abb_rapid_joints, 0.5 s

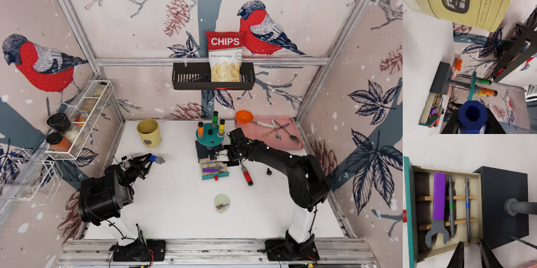R joints 30 108 76 -27 -14 -71, 388 -46 83, 31 45 -84, 90 14 41, 17. L joints 23 97 21 72 60 -97, 359 300 139, 80 -59 -6, 17 12 98, 26. Camera -131 57 885, 65 0 -76, 0 -100 0
T_ROB_R: MoveAbsJ [29.5,108.1,76.1,-26.9,-14.5,-71.2], vmax, fine, tool0;
T_ROB_R: g_MoveTo 17.3;
T_ROB_L: MoveAbsJ [23.1,97.1,20.5,71.6,59.9,-96.7], vmax, fine, tool0;
T_ROB_L: g_MoveTo 25.9;

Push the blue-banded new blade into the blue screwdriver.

T_ROB_R: MoveAbsJ [29.6,112.0,78.4,-28.2,-13.3,-73.5], vmax, fine, tool0;
T_ROB_R: g_MoveTo 16.7;
T_ROB_L: g_MoveTo 0.0;
